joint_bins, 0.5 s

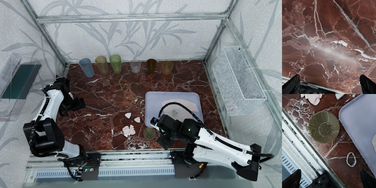R joints 60 50 47 -68 2 7, 94 -155 145, 19 26 -95, 80 -60 0, 94. L joints 11 87 69 -71 0 -15, 256 352 125, -1 0 -100, 43 -90 0, 94. Camera -132 -36 963, 51 0 -86, -2 -100 -1

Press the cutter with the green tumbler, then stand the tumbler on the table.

129 128 127 129 129 129 254 128 128 128 128 128 128 255
